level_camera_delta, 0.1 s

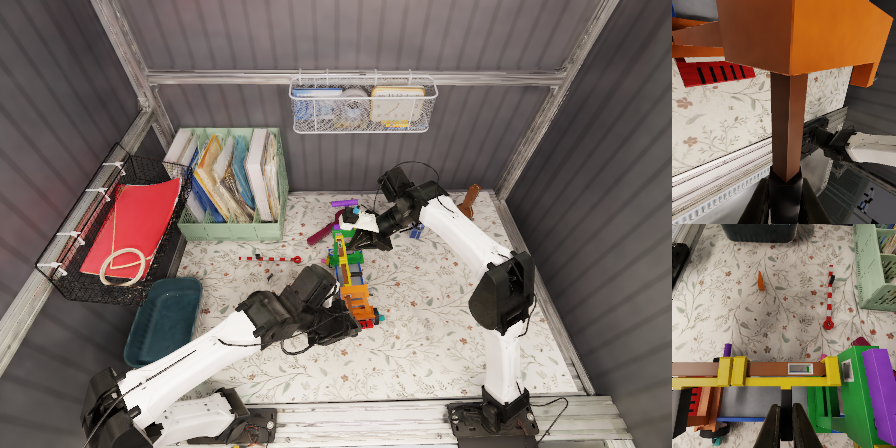R 48 686 480, -71 70 -9, -12 1 99, 7. L 35 698 262, 68 73 10, 73 -68 8, 17. Camera 894, 0 78 63, 100 0 0

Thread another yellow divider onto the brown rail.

R500500500500500500493 L499499502500502500483
